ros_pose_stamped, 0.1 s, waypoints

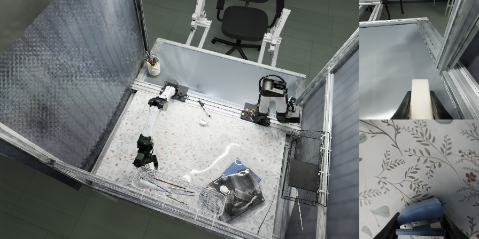R 578 -243 21, 33 30 -89, 59 -81 -5, 57. L -148 493 40, -89 20 -41, 21 98 1, 22. Camera 866 33 1448, -43 -14 -89, -32 95 0
right_pose: {position: {x: 0.5777, y: -0.2434, z: 0.0210}, orientation: {x: -0.927, y: -0.295, z: -0.210, w: 0.095}}
right_gripper: {position: 0.0568}
left_pose: {position: {x: -0.1484, y: 0.4927, z: 0.0401}, orientation: {x: -0.087, y: -0.834, z: -0.064, w: 0.541}}
left_gripper: {position: 0.0221}

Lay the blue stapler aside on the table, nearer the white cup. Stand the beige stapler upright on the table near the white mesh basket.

right_pose: {position: {x: 0.5739, y: -0.2761, z: 0.0706}, orientation: {x: -0.913, y: -0.282, z: -0.269, w: 0.122}}
right_gripper: {position: 0.0519}
left_pose: {position: {x: -0.1265, y: 0.4939, z: 0.0719}, orientation: {x: -0.105, y: -0.800, z: -0.072, w: 0.586}}
left_gripper: {position: 0.0166}
